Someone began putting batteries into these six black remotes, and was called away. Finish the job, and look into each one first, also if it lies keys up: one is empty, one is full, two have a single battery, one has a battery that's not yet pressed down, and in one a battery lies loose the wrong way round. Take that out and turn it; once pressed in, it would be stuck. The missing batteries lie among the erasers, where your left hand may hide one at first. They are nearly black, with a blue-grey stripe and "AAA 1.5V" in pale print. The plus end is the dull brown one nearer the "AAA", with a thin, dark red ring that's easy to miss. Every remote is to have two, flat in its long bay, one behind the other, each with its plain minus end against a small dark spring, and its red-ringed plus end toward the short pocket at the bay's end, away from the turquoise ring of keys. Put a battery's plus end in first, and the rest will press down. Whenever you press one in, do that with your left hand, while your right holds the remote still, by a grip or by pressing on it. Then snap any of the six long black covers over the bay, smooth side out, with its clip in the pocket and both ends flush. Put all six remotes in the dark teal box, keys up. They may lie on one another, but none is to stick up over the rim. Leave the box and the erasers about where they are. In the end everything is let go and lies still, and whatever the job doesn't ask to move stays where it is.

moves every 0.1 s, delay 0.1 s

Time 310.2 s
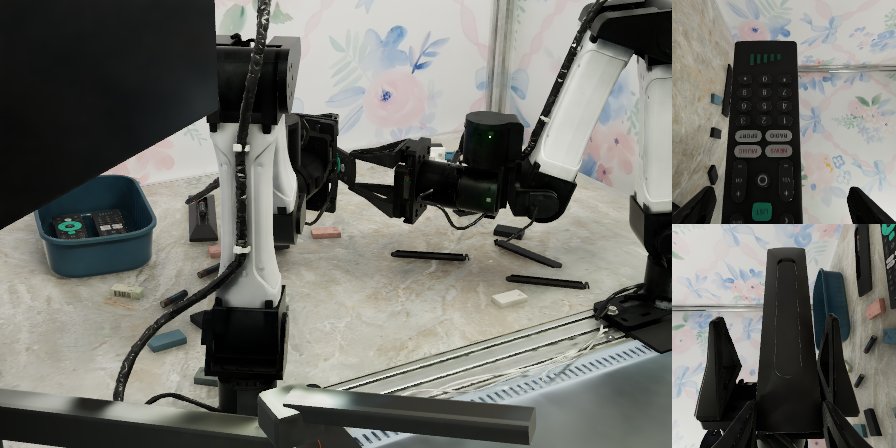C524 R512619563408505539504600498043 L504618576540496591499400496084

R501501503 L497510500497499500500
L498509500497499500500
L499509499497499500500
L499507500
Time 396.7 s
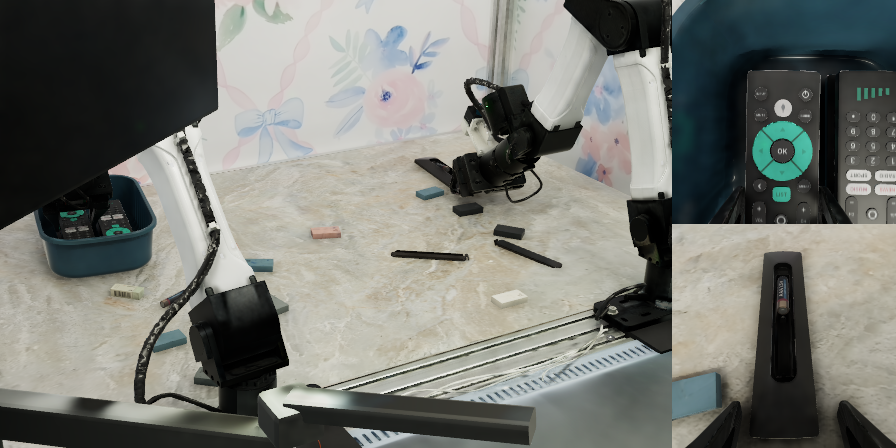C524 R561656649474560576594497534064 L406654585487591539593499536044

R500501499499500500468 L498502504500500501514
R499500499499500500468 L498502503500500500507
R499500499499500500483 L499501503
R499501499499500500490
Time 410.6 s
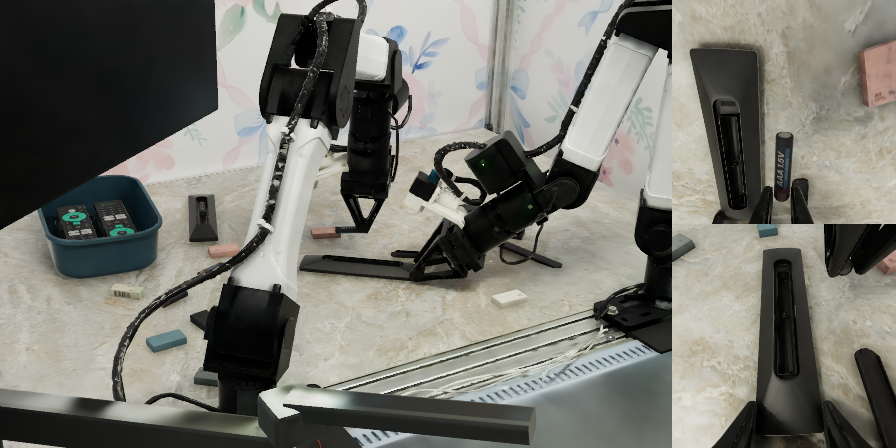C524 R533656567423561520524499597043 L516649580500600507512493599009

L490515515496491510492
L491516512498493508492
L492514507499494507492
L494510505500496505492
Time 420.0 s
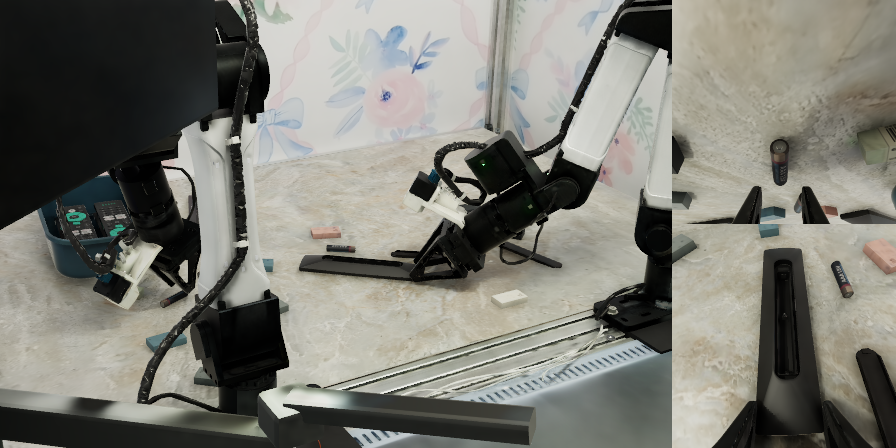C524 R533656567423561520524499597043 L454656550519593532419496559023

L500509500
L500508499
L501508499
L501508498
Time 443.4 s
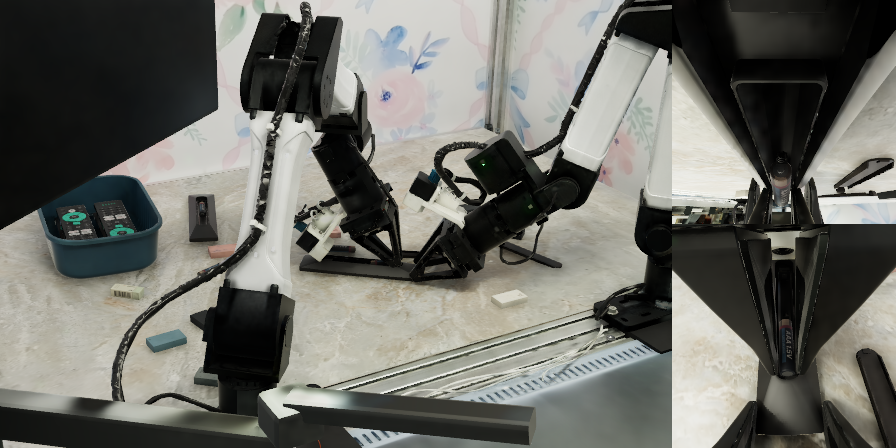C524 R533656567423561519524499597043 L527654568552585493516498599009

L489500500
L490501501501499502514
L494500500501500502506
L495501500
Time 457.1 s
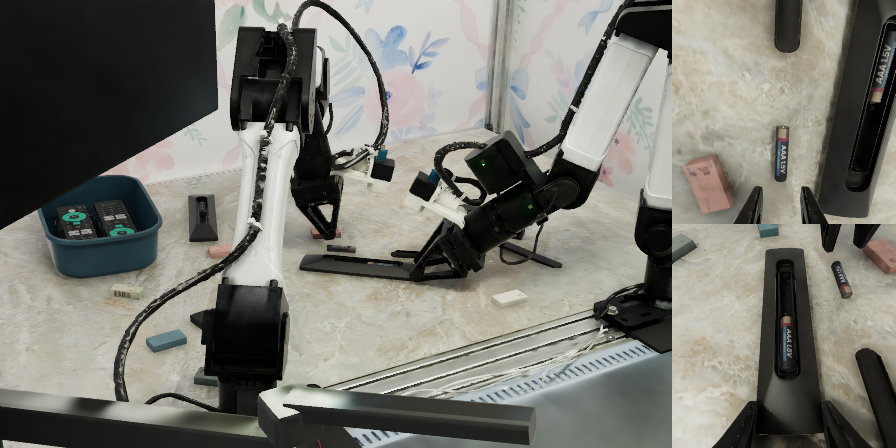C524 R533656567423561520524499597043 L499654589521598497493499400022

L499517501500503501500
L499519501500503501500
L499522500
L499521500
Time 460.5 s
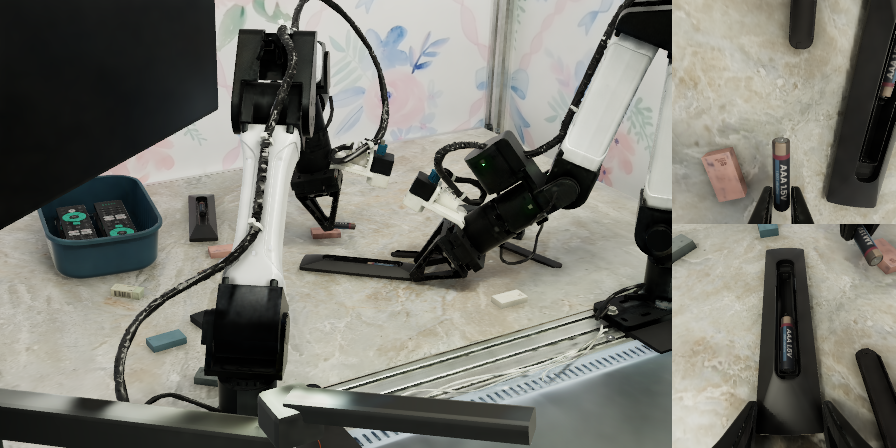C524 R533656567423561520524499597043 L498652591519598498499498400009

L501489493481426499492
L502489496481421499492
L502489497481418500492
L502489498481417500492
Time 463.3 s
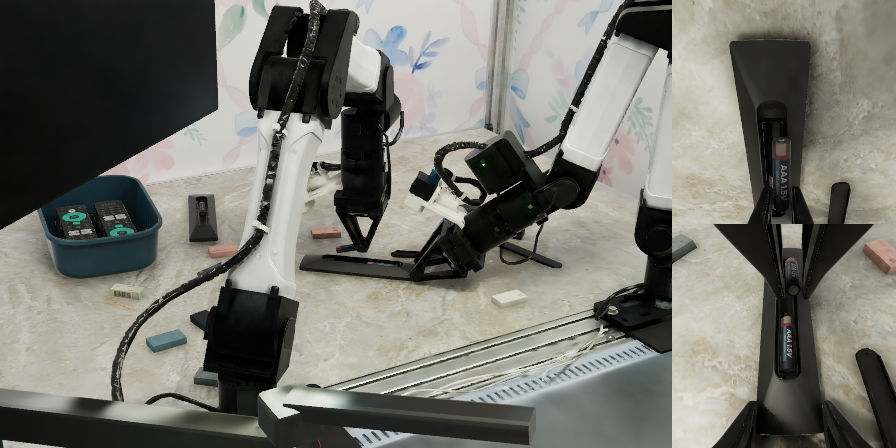C524 R533656567423561520524499597043 L516652571507600504519495598009

L500501497
L500501497
L500501497
L500501497
L500501497
L500500498
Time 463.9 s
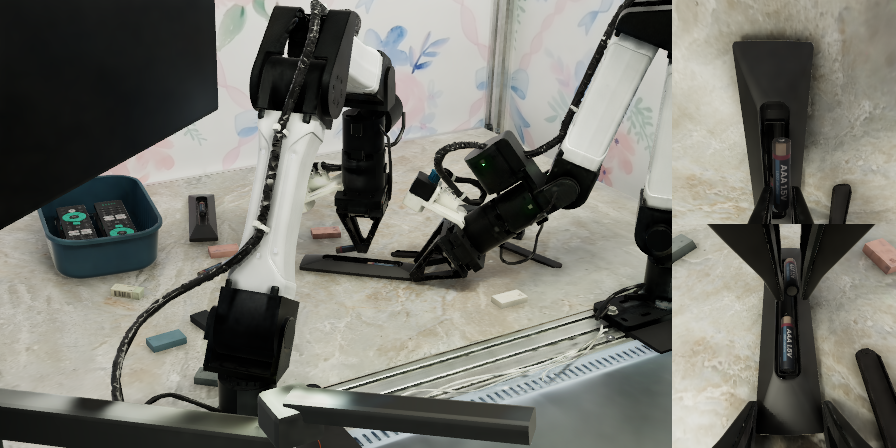C524 R533656567423561520524499597043 L516652571506600504518495598009

hold
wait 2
L501502499
L501505498499500500492
L502507498498501500492
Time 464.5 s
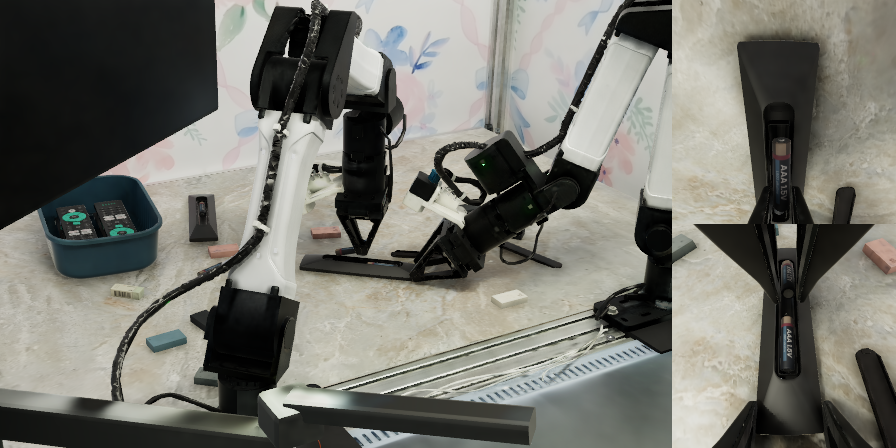C524 R533656567423561520524499597043 L516653570505600503518496598009

L502506500
L501508499498501500492
L501511499497500501492
L501512499497500501492
L501512499497500501492
L500509500
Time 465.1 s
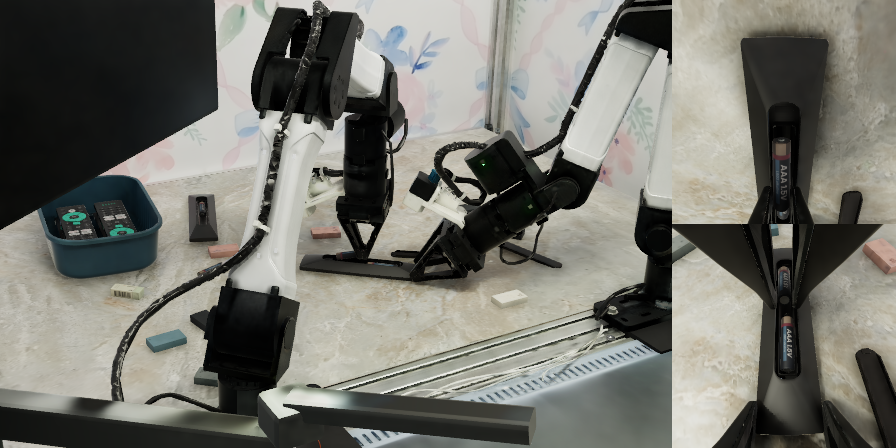C524 R533656567423561520524499597043 L516654570505600502518497598009

L500507500
L500507500
L500506500
L500504500
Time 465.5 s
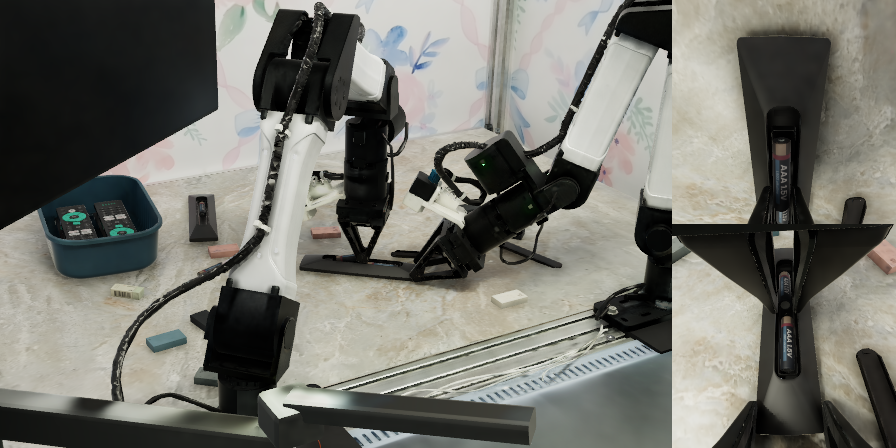C524 R533656567423561519524499597043 L516656570504600501518498598009

hold
hold
hold
L494499501501500503492
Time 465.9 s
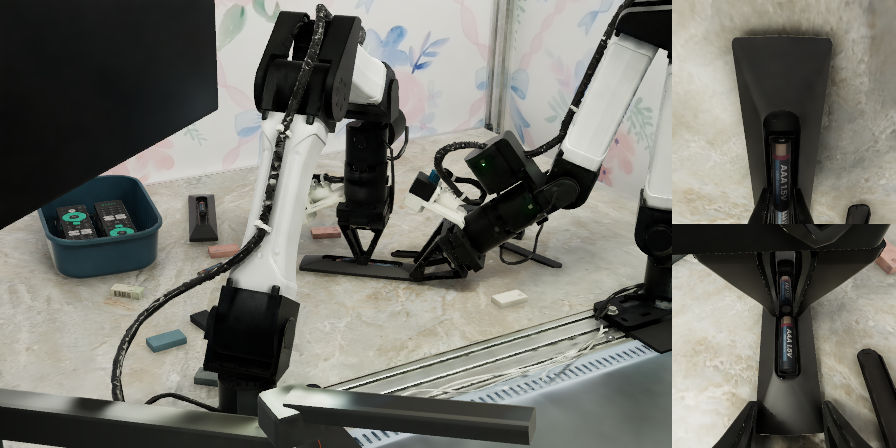C524 R533656566423561519523499597043 L516657570504600500518499598009

L489499502502500506492
L488499502502500507492
L490499501501500505492
L491499501501500504492
L492499501501500504492
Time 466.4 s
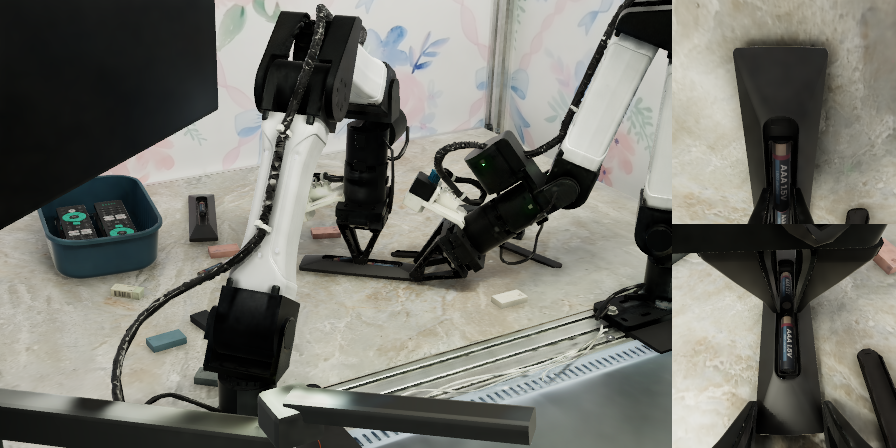C524 R533656566423561519523499597043 L515657570501600501518499598009

L492499501501500504492
L491499501501500504492
L492499501501500504492
L492499501501500504514
L494499500500500503506
L494499500
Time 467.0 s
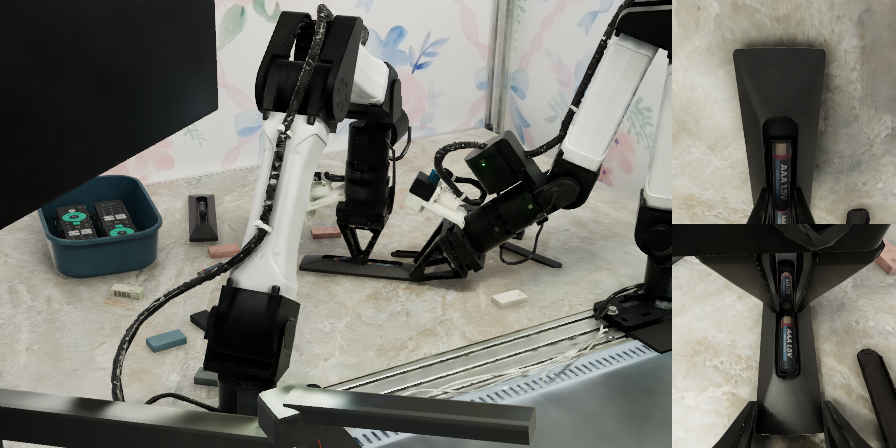C524 R533656566423561519524499597043 L514656570498600502519498598017

L497501499
L501501498
L503501498
L504501498
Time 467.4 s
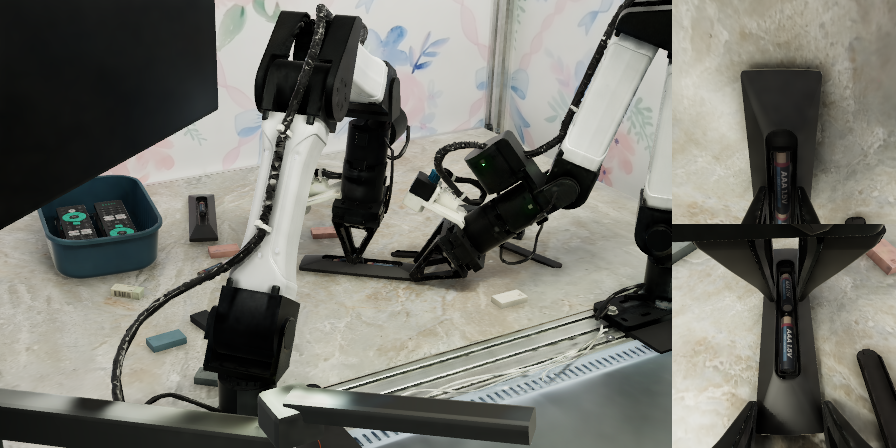C524 R533656566423561519524499597043 L513656570495600502519498598015

L505496499501500497500
L505491500502500497500
L504489501503500497500
L504487502503500497500
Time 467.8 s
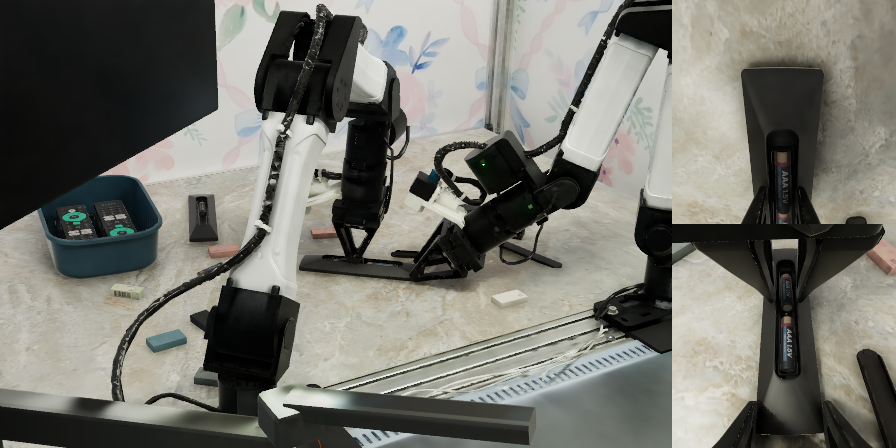C524 R533656566423561519524499597043 L513656570496600502519499598015

L506486501503500493500
L508485501503500490500
L507485501503500490500
L507485503504501493500
L507486504504501495500
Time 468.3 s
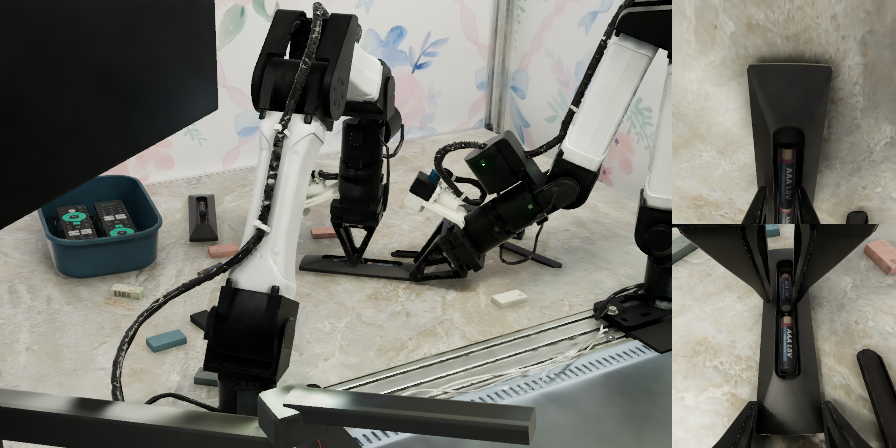C524 R533656566423561519524499597043 L513656570501600501517499598015

L507487504504501496500
L506487504505501496500
L506487504505501496500
L505489504504501497500
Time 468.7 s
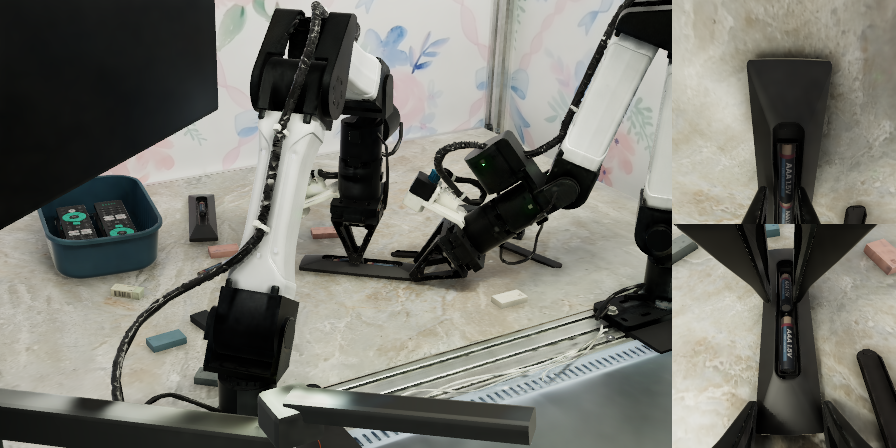C524 R533656566423561519524499597043 L514654570503600502518497598015

L503493504503501498500
L502499502
L501500502
L501500501
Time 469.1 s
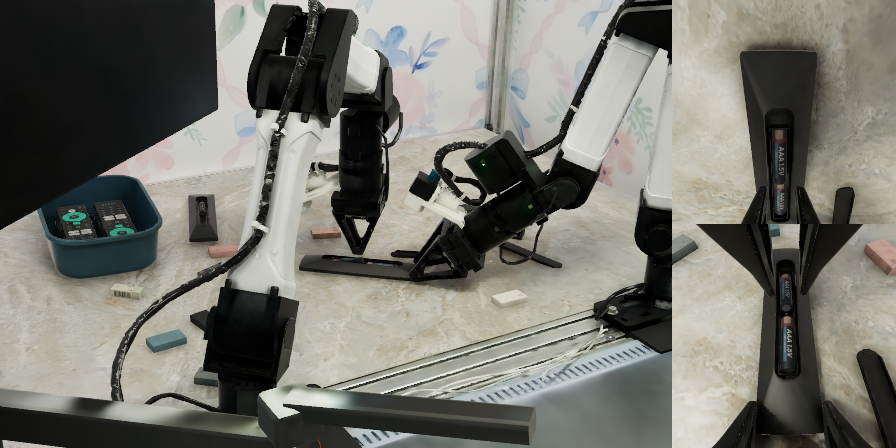C524 R533656566423561519524499597043 L515652570505600504518495598015

hold
hold
L499503500499500501485
L498505500499500501485
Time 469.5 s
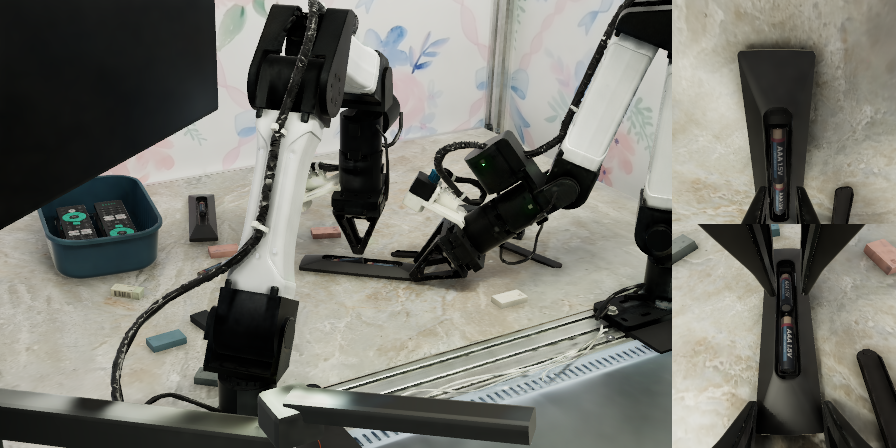C524 R533656566423561519524499597043 L515652571505600505518494598009

L498509499498500501500
L498514498496500502500
L497518497495500502500
L497523495494500502500
L496532492492500503500
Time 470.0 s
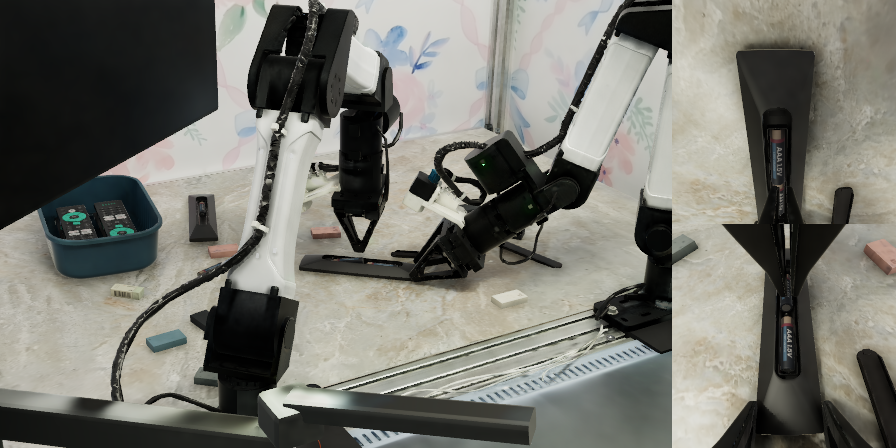C524 R533656566423561519524499597043 L515653571505600504519495598000

L495538490491499503500
L494540488491499503500
L494534489492499503500
L494529489493499503500
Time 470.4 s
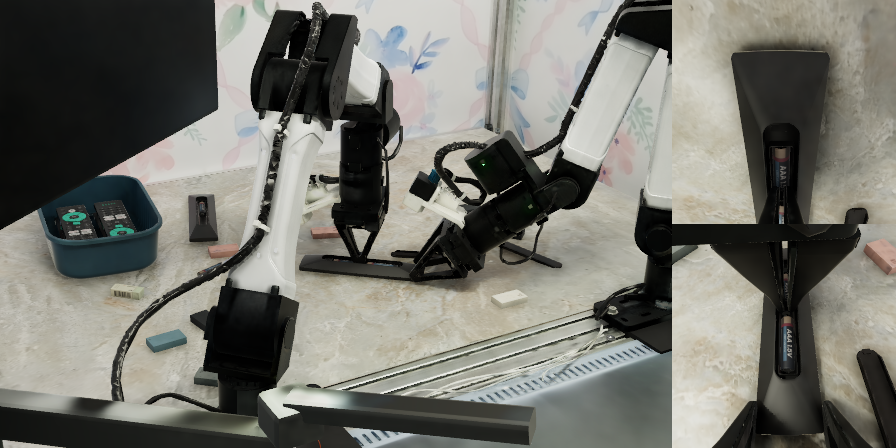C524 R533656566423561519524499597043 L515657570505600502519497598000

L494529489493499503500
L495516494495499502500
L497503498498499502500
L497503498497499502500
L497504498497499502500
L497504498497499502500
L497505497497499502500
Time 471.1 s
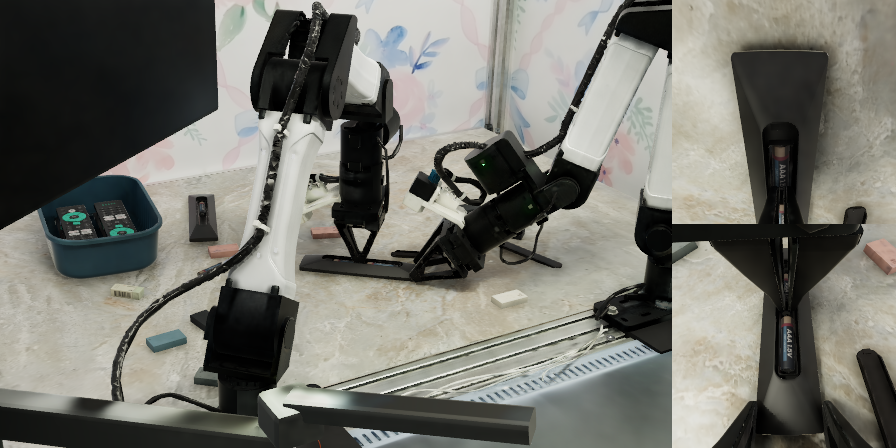C524 R533656567423561519524499597043 L515657570505600502519497598000

L497505497497499502500
L497505497497499502500
L497505498
L497506498
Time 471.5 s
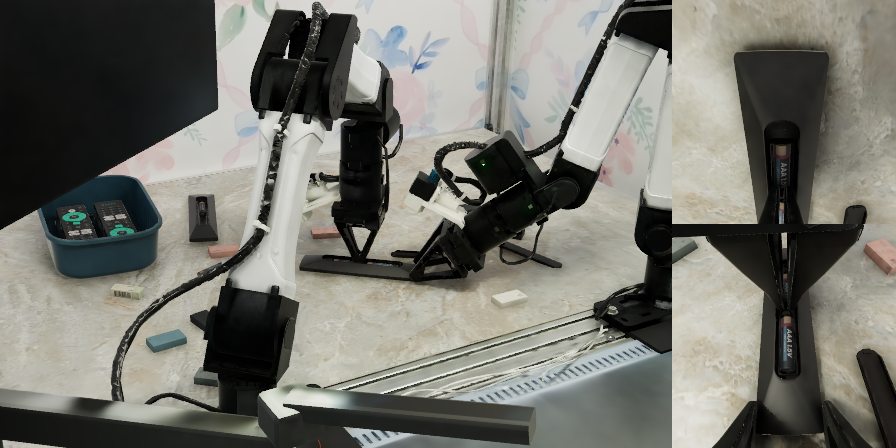C524 R533656567423561519524499597043 L515656570505600501519498598000

L497506498
L497504499
L497503499
L498503499
L497503499
L498503499
L498503499
L498503499
L498503499
L498503499
L498503499
L498503499
R500500500500500500521 L499491499
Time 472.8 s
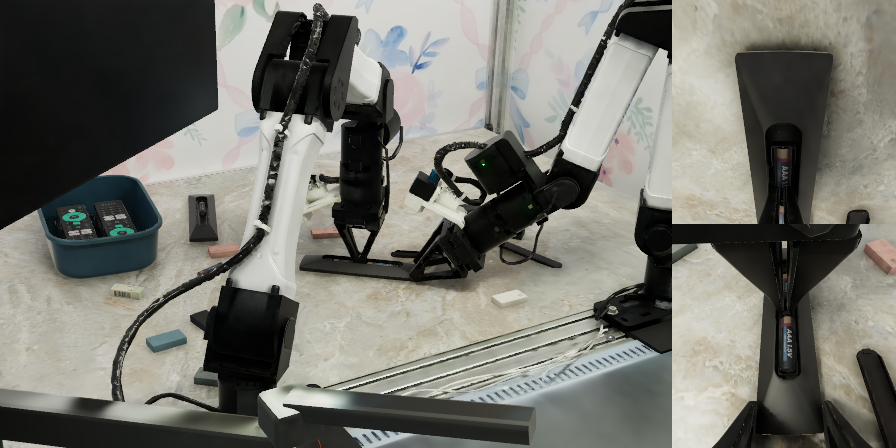C524 R533656567423561519524499597043 L515657570504600500518499598000

R500500500500500500521 L499479499500500500500
R502488500500501499515 L497471500
R504477501 L496464502503500498500
R506471502498503495500 L496458507508501495500
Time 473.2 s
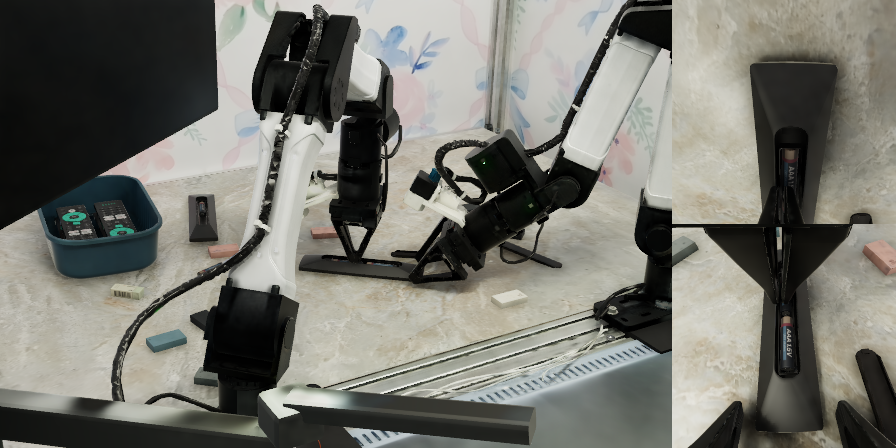C524 R533653567422560520524499597063 L512654570501600498517502598000

R509475502496504490500 L496453509513501494500
R518488503493506483500 L500455509513502493500
R527497503490508478500 L504460507512503494500
R536501505489510475495 L508471506509504494500
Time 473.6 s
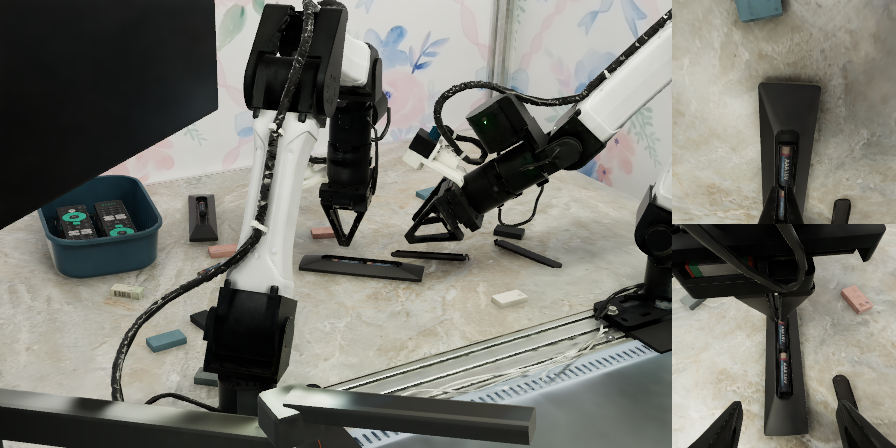C524 R532640568423560522527501596063 L509649571502600502515498599000

R541500507488511474495 L509479504507503495500
R549502509488512472492 L509480504507503495500
R554504509487512471495 L509480504507503495500
R559509509486512470491 L509480504507503495500
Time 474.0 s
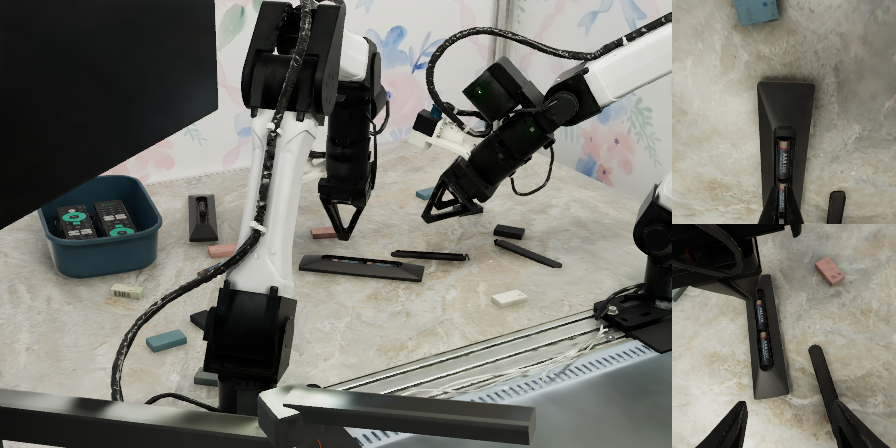C524 R539635573437574524539503592055 L509647571502600504516496599000

R561511507485512470493 L508484504505502495500
R561512506485511471488 L506492502503502497500
R559513505485511471492 L504500501
R558516504484510471491 L502502500
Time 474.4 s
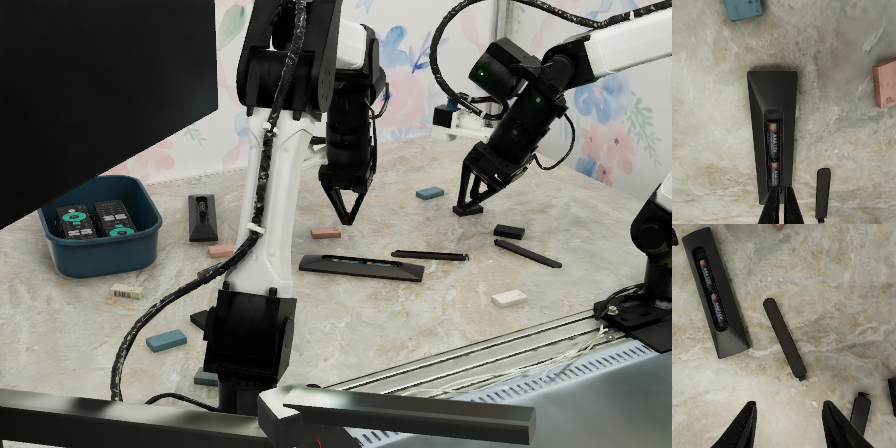C524 R552635580459588523554503584042 L510642572506599510518490598000

R557518503484509472495 L501502500
R553520501485508473500 L500502499
R547520499486507476500 L500502499
R538517497488505480500 L500502499
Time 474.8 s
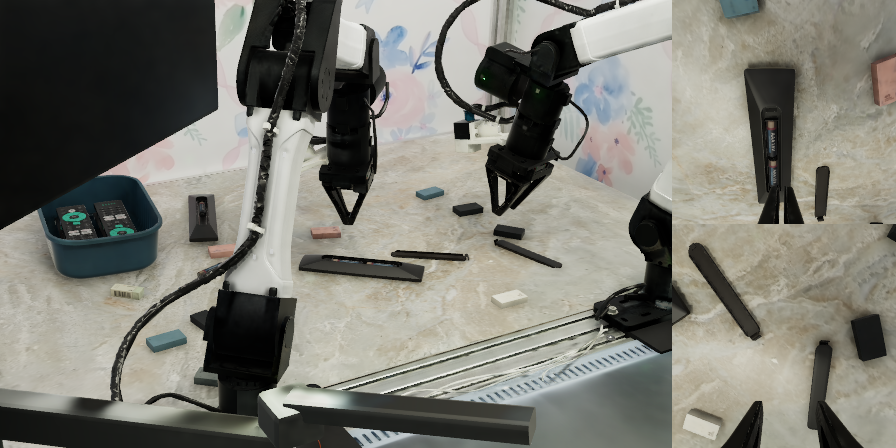C524 R565640585483597515565500576036 L511642572506599510518489598000

R529516496491502485500 L500502499
R521515495494500489500
R517514495495499492500
R516515494495499493500
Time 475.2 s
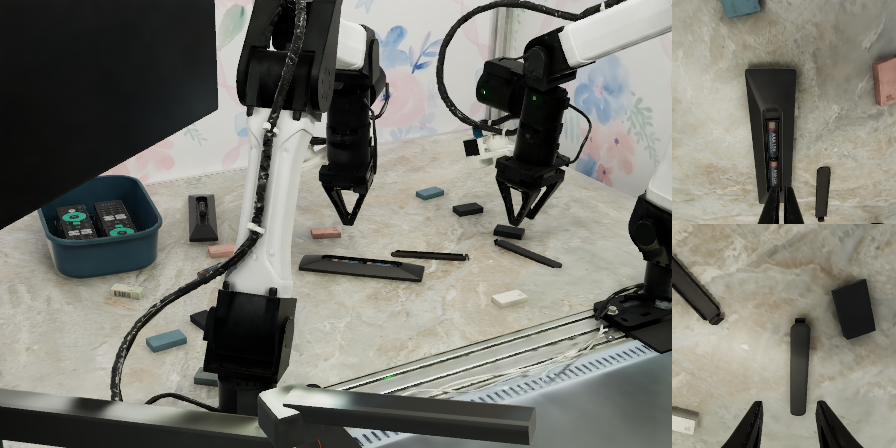C524 R570645587495599510569497572036 L510642572506599510518489598000

R516516493495499493500
R514516492495498493500
R513515493495498494500
R514515493495499494500
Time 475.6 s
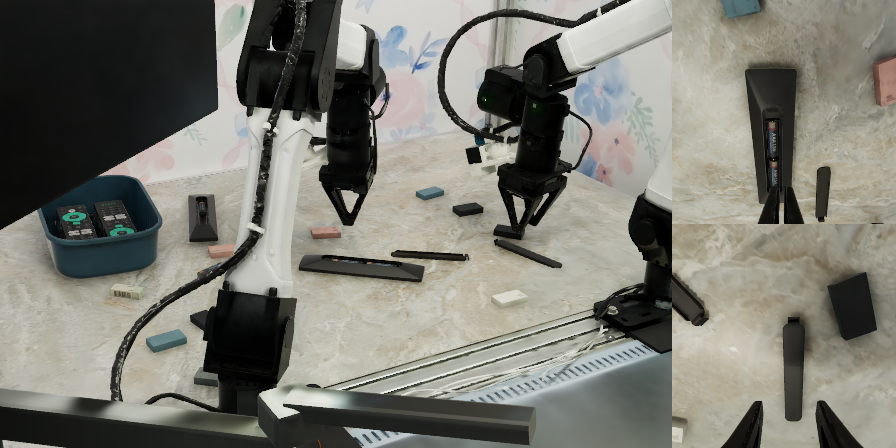C524 R572648587496599509570496572036 L510642572506599509518490598000

R513513493495499494500
R512510492495498494500
R511508491495498494500
R512507491495498494500
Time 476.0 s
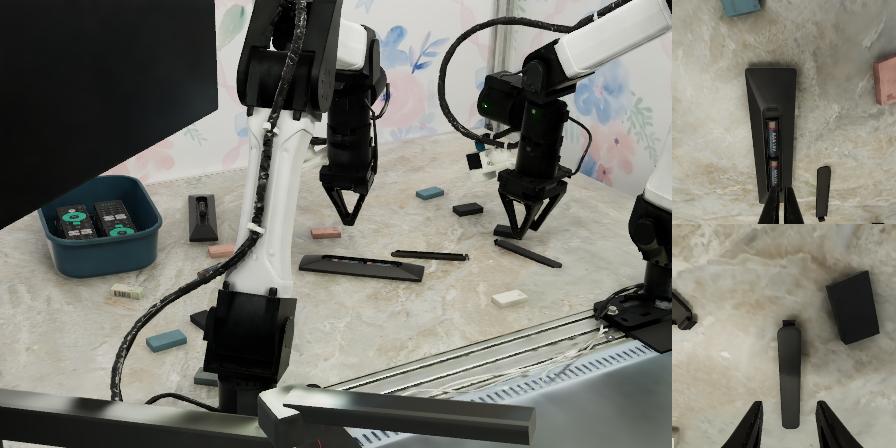C524 R572650588497600509570495571036 L511642572506599509518490598000

R512506491495498494500
R512506490495498494500
R511506491495498495500
R509504492496499496500
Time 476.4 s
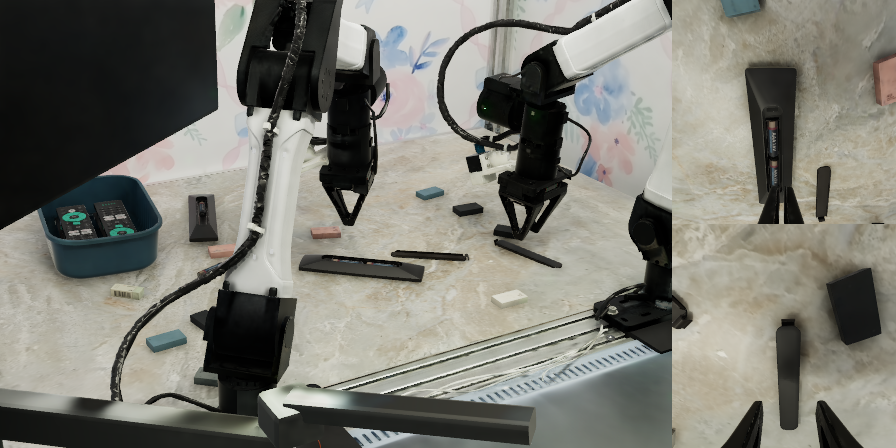C524 R573651587499600508569495572036 L511642572506599509518490598000

R506502494497500498500
R503500497
hold
hold
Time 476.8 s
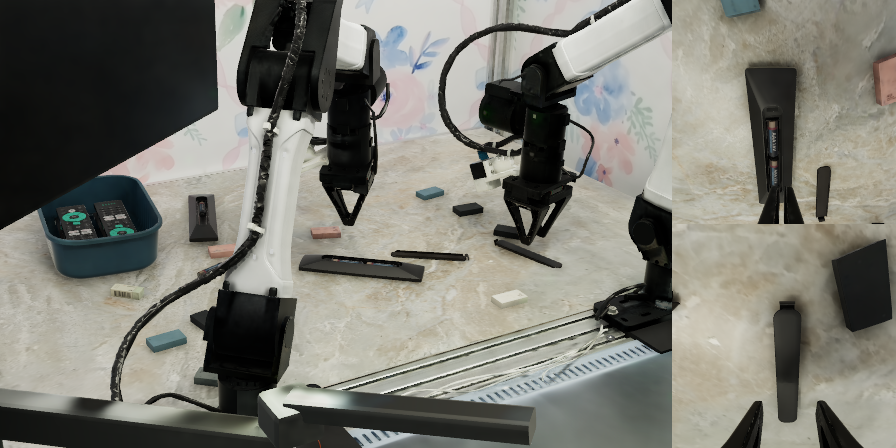C524 R575652586502600505569495572036 L511642572506599509518490598000

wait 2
R498505500
R498510500
R498514500
R496512502
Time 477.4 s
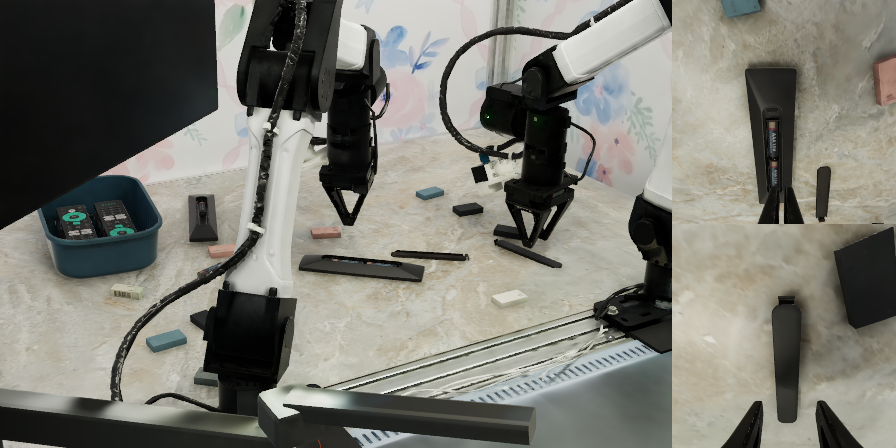C524 R576653585503600504569495572036 L511643572506599510518490598000

R495510504
R494509504
R494509504
R495508503
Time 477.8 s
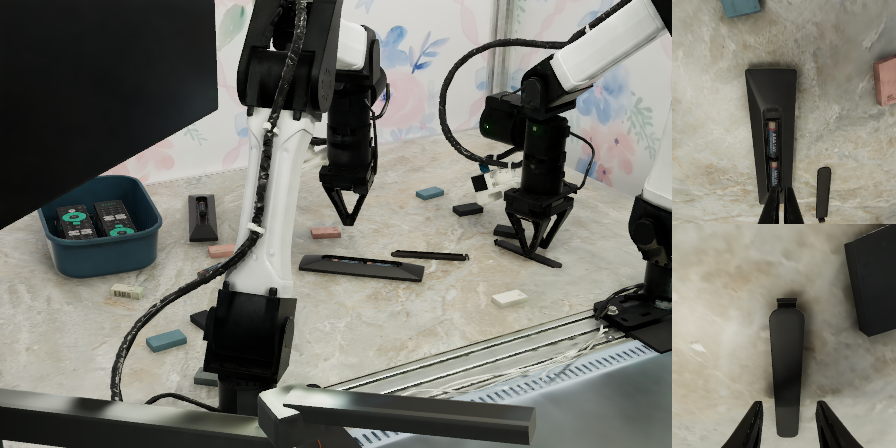C524 R576657585503600504569495572036 L511643572506599509518490598000

R496507502501500501500
R497507501500500500500
R497505501
R497504501
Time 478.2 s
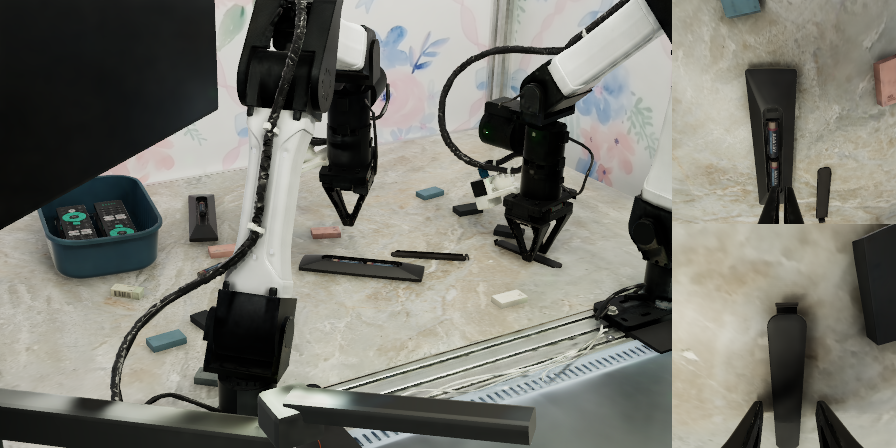C524 R576659585503600504569495573036 L511643572506599509518490598000

R496501502
R496501502
R496501502
R496501502
R496501502
R496501502
R497501501
R498501501
R498501502
R498501502
R498501502
R498501502
R498501502
R498501501
R498501502
R498501502
R498501502500500500475 L488498502500496500500
R498501501500500500475 L476495503500493500500
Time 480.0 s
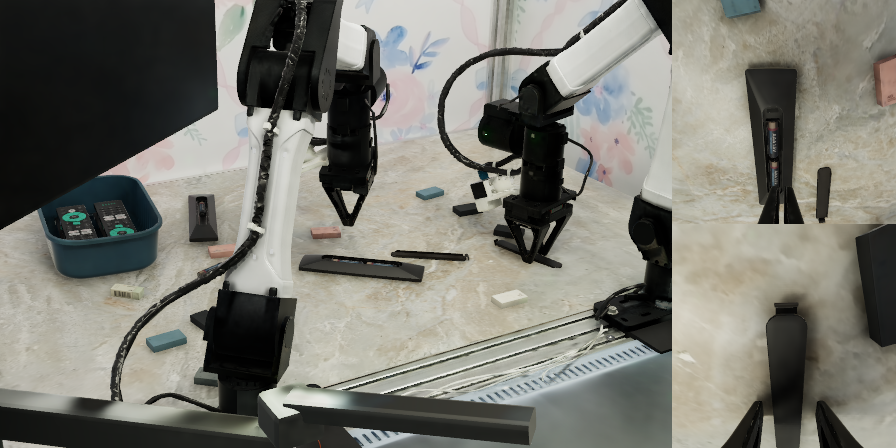C524 R576659585504600503569495572030 L511643572506599509518490598000

R495489499500499500486 L464493505500490500500
R491477496500498500495 L454490505500487500500
R489471496500498500495 L456488503500488500500
R480468494500495500495 L460486502500488499500
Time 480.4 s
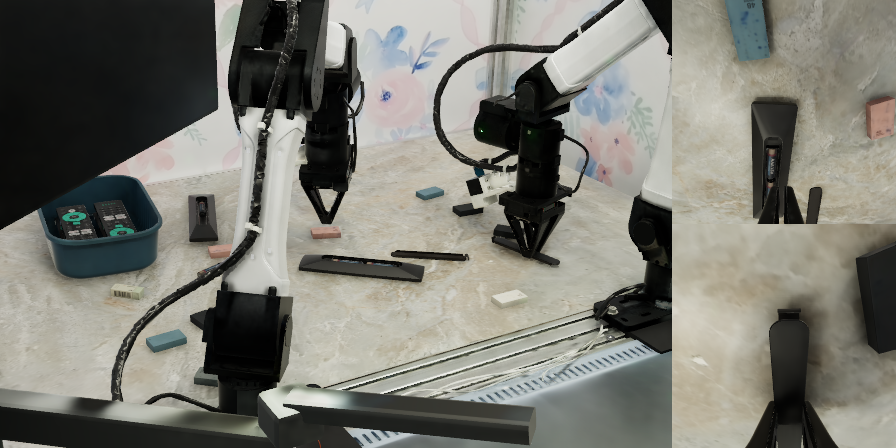C524 R573656586503600504567495574016 L499643574505599509507491599000

R474470490499493500505 L462483503501489499500
R468471487499490499500 L461481504502489499500
R465478487498490498500 L462479506502489499500
R465484486498490497500 L465480505502490499500
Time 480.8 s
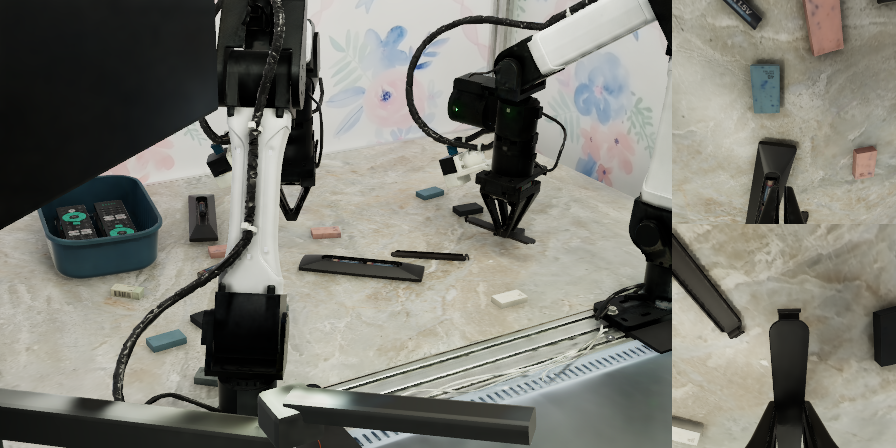C524 R562648584500600506560495580016 L489642575504600508497492600000

R465488486498490497500 L468481505502491499500
R479490490499494498500 L479487502501494499500
R478491491499494498500 L488491500500496499500
R474492490499493498500 L496494499
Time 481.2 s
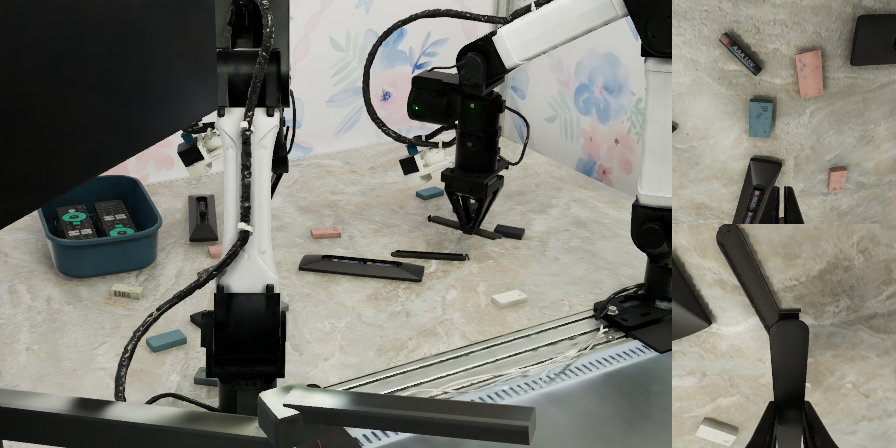C524 R550646580501600505551495586016 L480638576503599511488490599000

R463492490499490499500 L498494500
R473493490500492499500 L499494501
R476493491500492499500 L499494502
R474493491499492498500 L498495501
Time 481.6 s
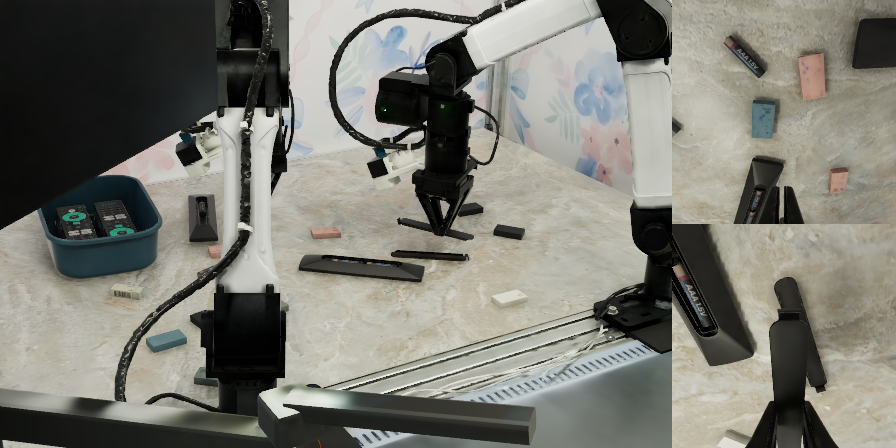C524 R539646577501600505543495590016 L480637576503599510488490599000

R464493490499490499500 L499498500
R474494491499491499500
R476496490500490498500
R475496490500489497500
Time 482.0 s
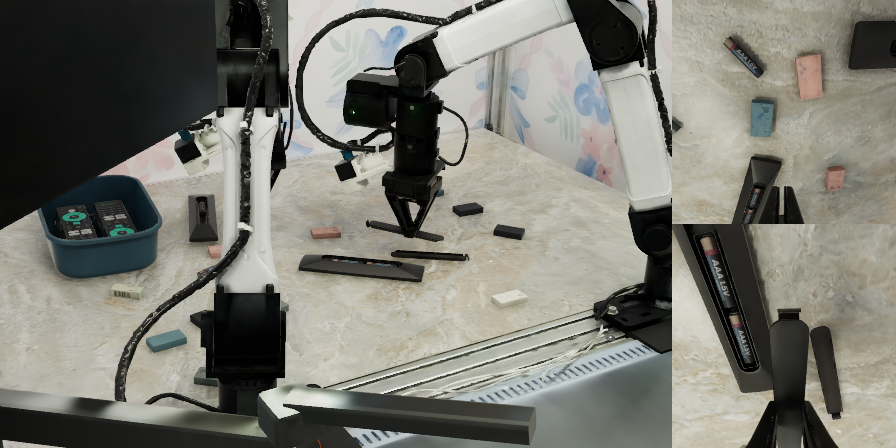C524 R528646575500600505535495593016 L479637576503599510487490599000

R467497490500488498500
R476497490500490498500
R485500491499492498500
R490501493499494497500
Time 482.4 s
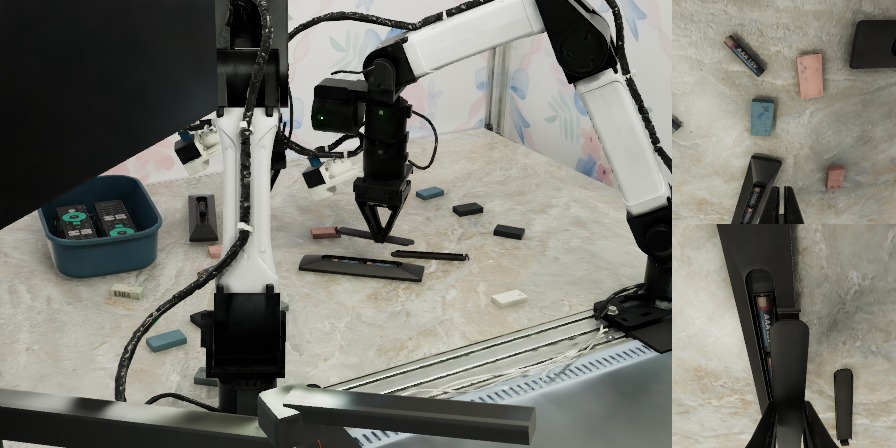C524 R517647572499600505526495596016 L479636576503599510487490599000

R488503494499494498500
R489503493500494498500
R494500494500495498500
R499500496500496498500
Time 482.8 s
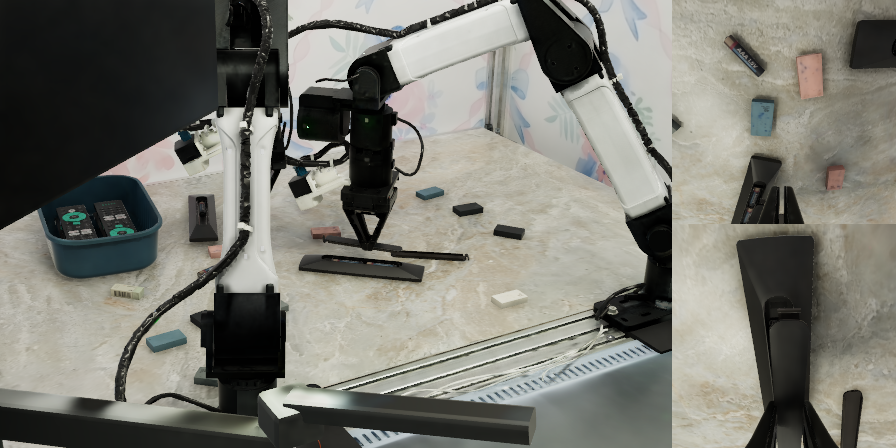C524 R513650570500600505522495597016 L479636576503599510487490599000

R502501498499497497500
R504501498499498497500
R504503498499498496500
R504503499499498496500
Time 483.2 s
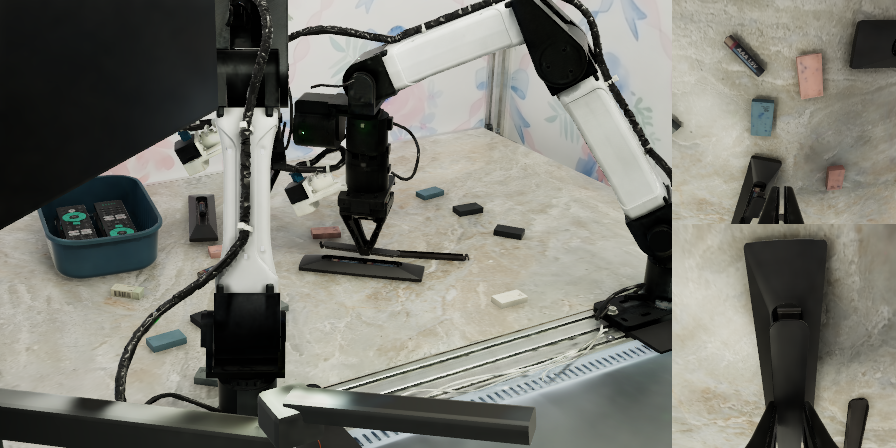C524 R513651570501600504521495598016 L479636576503599510487490599000

R504502499499498496500
R504501499499498497500
R504500499499499497500
R504498499
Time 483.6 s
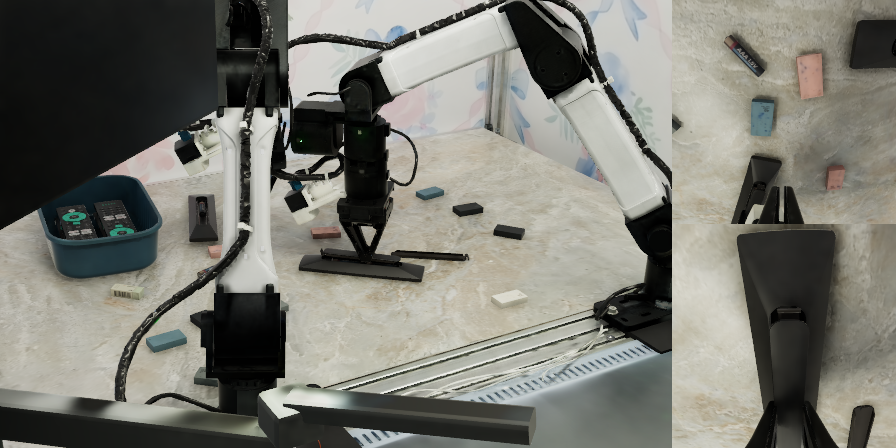C524 R513653570503600504521495598016 L479636576503599510487490599000

R504497499
R504496499
R504496499
R504496499
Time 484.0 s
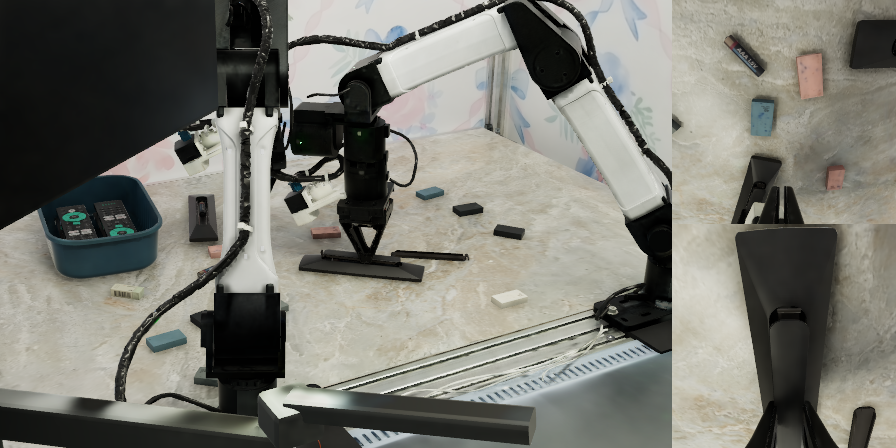C524 R513654570504600504521495598016 L479636576503599510487490599000

R503496499
R502497500
R501498500
hold
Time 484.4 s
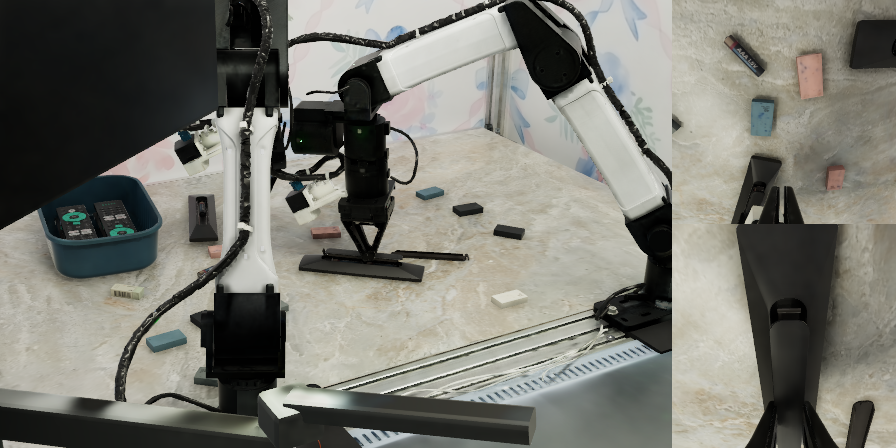C524 R514653570505600503520496598016 L479636576503599510487490599000

hold
hold
hold
hold
R500500500501499500500
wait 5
